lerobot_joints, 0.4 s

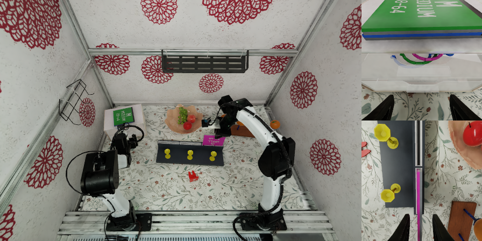R joints 20 117 112 -78 -14 -65, 383 -122 161, 6 26 -96, 100 -6 4, 30. L joints 10 100 33 38 -3 -2, 422 388 74, 86 21 -46, 24 -97 0, 73. Camera -115 75 894, 63 -1 -78, 0 -100 0
{"right_j1.pos": 19.6, "right_j2.pos": 117.2, "right_j3.pos": 111.9, "right_j4.pos": -78.4, "right_j5.pos": -14.3, "right_j6.pos": -65.3, "right_grip.pos": 32, "left_j1.pos": 9.6, "left_j2.pos": 99.7, "left_j3.pos": 33.1, "left_j4.pos": 38.3, "left_j5.pos": -3.4, "left_j6.pos": -1.7, "left_grip.pos": 79}

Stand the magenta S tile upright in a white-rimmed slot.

{"right_j1.pos": 20.0, "right_j2.pos": 119.3, "right_j3.pos": 110.1, "right_j4.pos": -77.0, "right_j5.pos": -14.8, "right_j6.pos": -64.9, "right_grip.pos": 31, "left_j1.pos": 8.9, "left_j2.pos": 97.3, "left_j3.pos": 31.8, "left_j4.pos": 34.4, "left_j5.pos": -4.0, "left_j6.pos": -2.1, "left_grip.pos": 79}
